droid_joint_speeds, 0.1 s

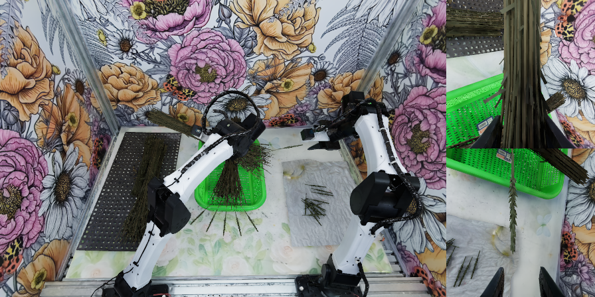R joints -11 111 116 -80 -30 -108, 416 -299 245, 33 44 -83, 90 10 41, 38. L joints -46 131 142 -82 -49 -110, 428 45 253, 70 37 -62, 72 -42 56, 45. Camera -134 60 865, 65 -5 -76, -6 -100 2

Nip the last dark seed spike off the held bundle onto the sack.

[0.33, -0.11, -0.25, 0.31, 0.09, 0.32, 0.65, 0.00, 0.01, 0.01, -0.01, 0.00, 0.00, 0.98]
